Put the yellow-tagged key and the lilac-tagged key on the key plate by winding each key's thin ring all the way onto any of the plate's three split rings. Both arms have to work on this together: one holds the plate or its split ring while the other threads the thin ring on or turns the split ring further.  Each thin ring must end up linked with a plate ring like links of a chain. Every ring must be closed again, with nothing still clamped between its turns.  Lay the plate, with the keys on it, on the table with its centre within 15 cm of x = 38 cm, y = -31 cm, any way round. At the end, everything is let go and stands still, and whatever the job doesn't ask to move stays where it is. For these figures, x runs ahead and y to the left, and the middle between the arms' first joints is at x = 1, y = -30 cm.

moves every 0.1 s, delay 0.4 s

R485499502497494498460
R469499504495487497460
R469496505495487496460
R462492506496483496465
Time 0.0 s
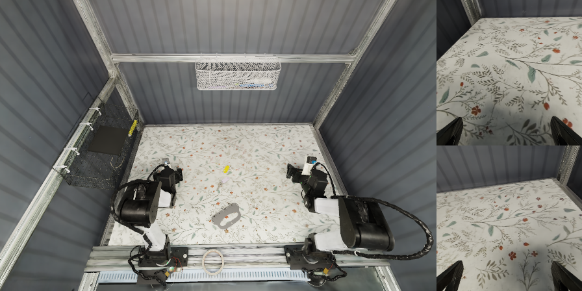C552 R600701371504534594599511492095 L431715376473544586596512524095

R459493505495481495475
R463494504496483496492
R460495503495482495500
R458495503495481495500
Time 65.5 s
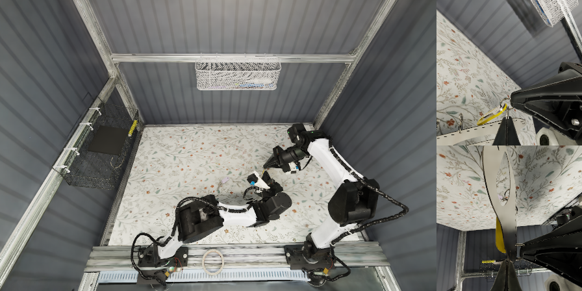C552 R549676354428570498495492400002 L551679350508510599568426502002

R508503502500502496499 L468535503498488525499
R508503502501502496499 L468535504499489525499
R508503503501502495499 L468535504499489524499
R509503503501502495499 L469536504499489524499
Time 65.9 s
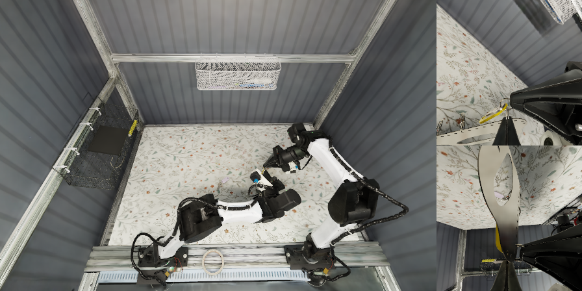C552 R549675355428569499495493400002 L551679351501517599572431511002

R509503503501502495499 L469536504499489524499
R509503503501502495499 L469536505499490524499
R509503504501502495499 L469536505500490524499
R509503504501502495499 L469536505500490524499
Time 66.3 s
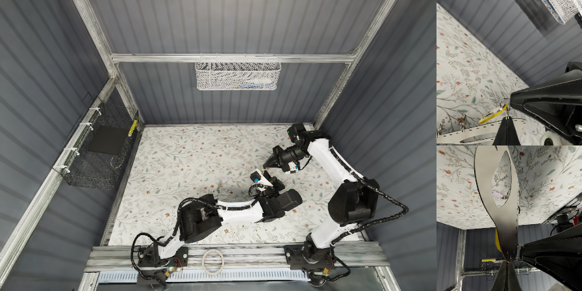C552 R549675355427569498495493400002 L551678350500517598572431512002

R509503504501502495499 L469536505499490525499
R509503504501502495499 L469535505499490525499
R509503504501502495499 L469535505499490525499
R509503504501502495499 L468535505502493526499
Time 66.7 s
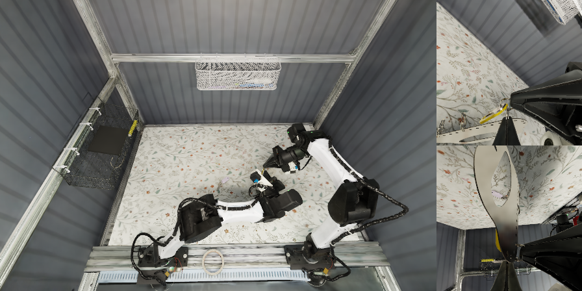C552 R549675354427569498496492400002 L551679350500517599572431512002

R509503504501502495499 L467534505504497528499
R509503504501502495499 L467531505506499529499
R511502505502503495499 L469530507506500530499
R513503506503503494499 L471529508507500530499
R513503508503503494499 L470528509507499529499
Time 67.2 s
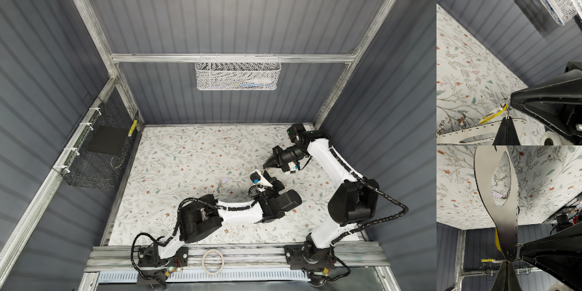C552 R548675354427568497496492400002 L550679350502514599572431508002

R513503508503503494499 L471526510502490528499
R513503508504503494499 L472525511496481527499
R514503509504504494499 L471527511492473526499
R513504508503503494499 L471527510490469525499
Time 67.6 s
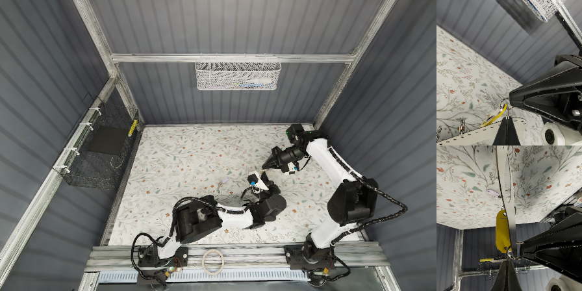C552 R548675353427568496497490401002 L549679349513505599577437493002

R511504505502503493499 L469526507491468524499
R510505502501502494499 L467526504491468524499
R509505500500502494499 L464527502496478526499
R509505499500502494499 L461526501501488528499
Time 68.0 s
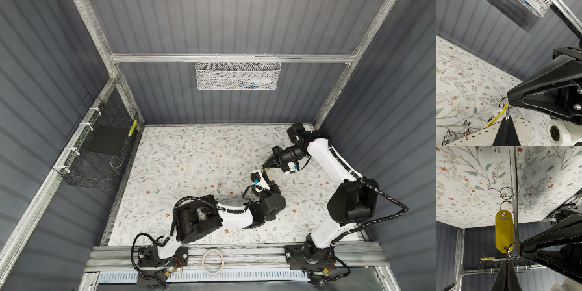C552 R549675355426567498496492400002 L550679351508509599584446499002

R508505499500502494499 L459525501504497530499
R509505500500502494499 L460523502507502530499
R515506505501504493499 L466521507508503531499
R519507508502505492499 L469520510508503530499
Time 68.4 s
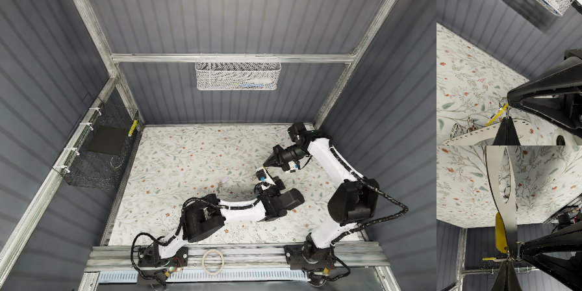C552 R549675356427568499495494400002 L551678351496515599585448512002

R519507509503505492499 L469520511505497526499
R519507509503505492499 L470519511502491522499
R519507509503505492499 L469521511500486519499
R518507509503505492499 L469522511499485516499
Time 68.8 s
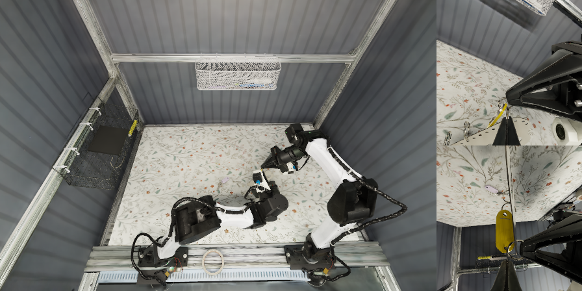C552 R546674353425566495499491400002 L548678349510506599589456494002

R518508509503504491499 L469522511499484513499
R518508509503504491499 L469522511498484512499
R518508509503504491499 L469522511498484511499
R518508509503505491499 L469522511498484511499
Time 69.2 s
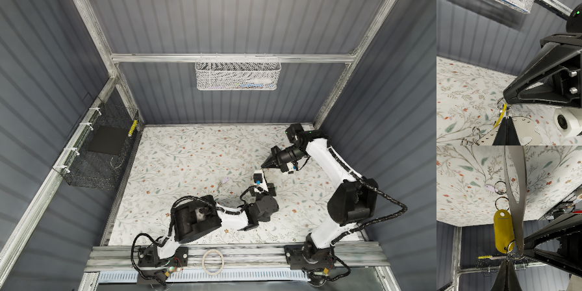C552 R546674353425566495498491400002 L547678349517501598593466484002

R518508509503505491499 L469522511498484510499
R518508509503505491499 L469523511498484510499
R518508509503504491499 L469523511498484510499
R518508509503504491499 L469522511498484510499
